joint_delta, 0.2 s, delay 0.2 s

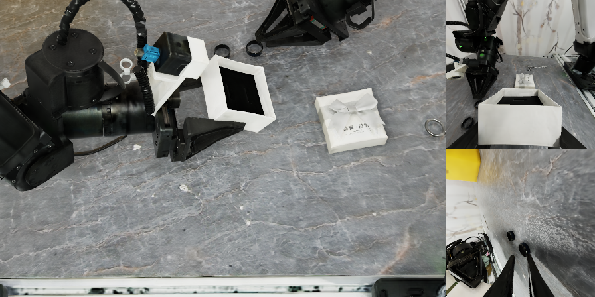R joints 10 126 79 -40 -51 1, 364 -103 28, -11 77 -62, 13 -61 -78, 19. L joints -43 111 28 69 34 8, 230 -46 89, 19 -96 -21, -98 -19 0, 68. Camera -113 -55 692, 42 2 -91, 0 -100 -2

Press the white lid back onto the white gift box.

R467445524356550447510 L500500500500500500496
